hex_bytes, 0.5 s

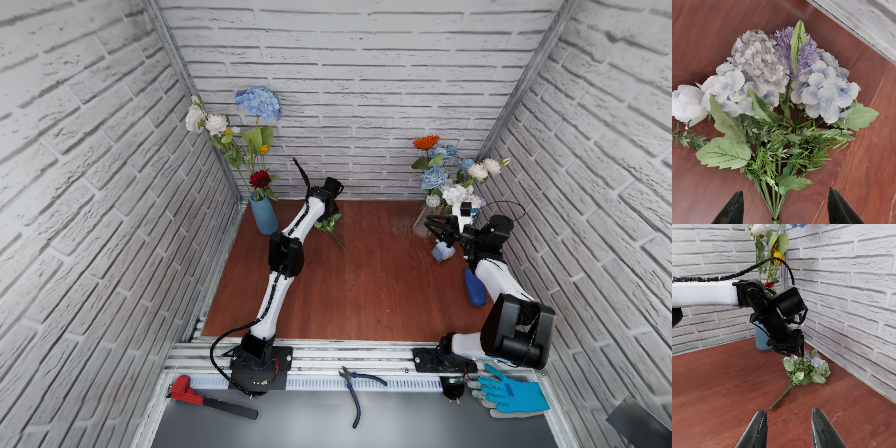R 312 584 481, -88 0 47, 47 2 88, 22. L -41 790 692, -5 88 48, 86 -21 47, 47. Camera 894, 1 78 63, 100 -1 0

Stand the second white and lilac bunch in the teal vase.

800800800800800800C227FA7F78168087F37FF77F
